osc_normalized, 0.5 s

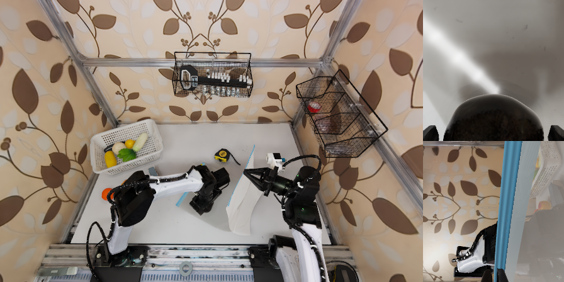R 208 -176 314, 44 90 -3, -1 -3 -100, 4. L 202 -29 44, -1 1 -100, 74 -68 -1, 87. Camera -114 -57 882, 63 1 -78, 0 -100 -1

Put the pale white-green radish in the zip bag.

[0.000, 0.000, 0.000, 0.000, 0.000, 0.000, 0.98, 0.252, 0.283, 0.296, 0.073, -0.074, -0.238, -0.56]
